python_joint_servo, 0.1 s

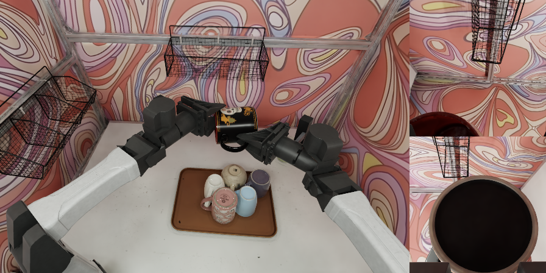R joints 16 69 63 0 -34 85, 316 -81 365, 64 76 -8, -3 -8 -100, 16. L joints -34 90 86 -1 3 -92, 387 -26 397, 79 -61 -7, 9 -1 100, 40. Camera -85 -11 790, 69 5 -72, 6 -100 -1
right.servo_j([0.274, 1.206, 1.108, -0.004, -0.592, 1.486])
right.gripper.move(0.016)
left.servo_j([-0.601, 1.564, 1.501, -0.013, 0.050, -1.614])
left.gripper.move(0.040)

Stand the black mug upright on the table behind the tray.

right.gripper.move(0.000)
left.servo_j([-0.604, 1.571, 1.508, -0.004, 0.048, -1.605])
